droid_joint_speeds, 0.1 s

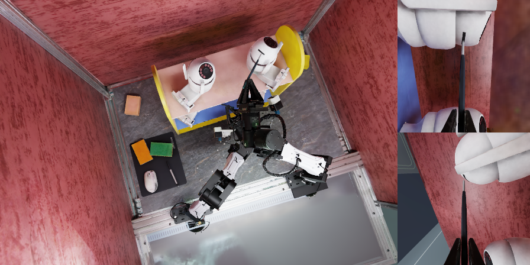R joints 53 113 133 9 63 85, 397 -13 581, 95 -21 22, 28 28 -92, 7. L joints -53 117 67 74 -66 -69, 405 13 268, 96 24 15, -15 -3 99, 6. Camera 186 209 1328, 14 -4 -99, -29 -96 0

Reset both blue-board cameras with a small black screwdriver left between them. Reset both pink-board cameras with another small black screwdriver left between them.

[-0.03, 0.05, 0.14, -0.14, 0.04, 0.03, 1.00, 0.01, 0.00, 0.00, -0.01, 0.01, -0.01, 1.00]
